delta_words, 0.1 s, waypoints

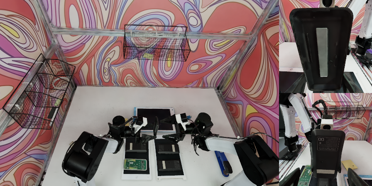R 140 681 370, -100 0 -3, -3 1 100, 80. L 89 713 372, 100 2 3, 3 -4 -100, 58. Camera 894, 2 75 66, 100 -3 0

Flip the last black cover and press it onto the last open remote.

R up 1 tipaway 0 open 1 L right 2 up 4 near 1 tipaway 2 close 40
